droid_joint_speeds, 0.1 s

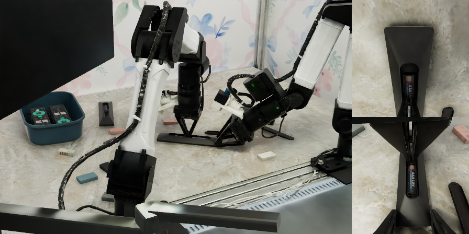R joints 44 88 16 34 -5 -3, 228 -64 17, 50 61 -62, 77 -64 -1, 43. L joints -46 123 95 -61 0 -97, 284 6 30, 0 -1 -100, 77 -64 1, 0. Camera -829 658 639, 80 -44 -40, -48 -88 1

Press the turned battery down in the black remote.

[0.00, 0.00, 0.00, 0.00, 0.00, 0.00, 0.64, 0.00, 0.02, -0.01, 0.00, 0.00, 0.00, 1.00]
